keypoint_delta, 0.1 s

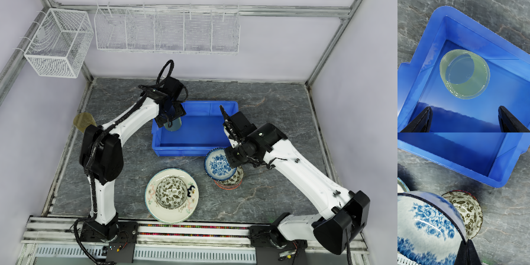R 132 736 329, -10 96 24, 93 1 36, 3. L -110 806 545, 4 93 38, 88 -21 42, 75. Camera 930, 1 86 50, 100 -1 0

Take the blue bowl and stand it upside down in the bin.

R498483495472482537460480541 L487473481548472500545508513
